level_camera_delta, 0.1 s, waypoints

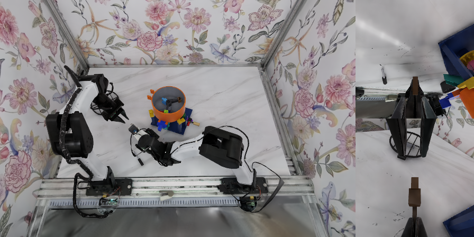R -179 817 394, -57 39 72, 68 -26 68, 4. L -244 763 435, 46 88 -12, 69 -27 67, 19. Camera 903, 0 87 50, 100 0 0

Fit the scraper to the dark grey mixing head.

R500499500500501501496 L503499496499501499499
